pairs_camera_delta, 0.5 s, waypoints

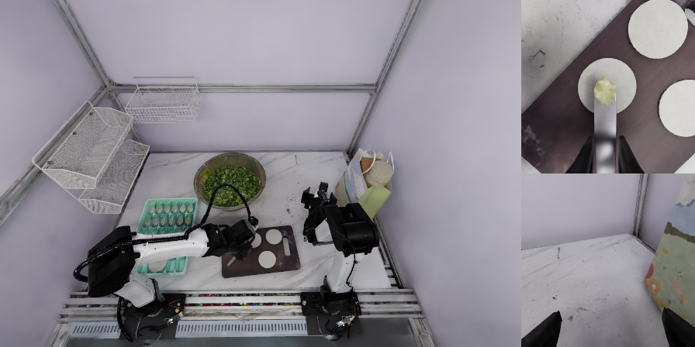R 262 83 959, 32 -59 74, 95 23 -22, 93. L -64 278 835, 26 34 90, 77 49 -41, 19. Camera 876, 0 -64 -77

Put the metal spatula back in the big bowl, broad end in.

R: rotation rx=+0.1 ry=+0.0 rz=+0.0 | L: position x=-38 y=-114 z=-43 rotation rx=-6.6 ry=-4.4 rz=+3.7 grip=-4
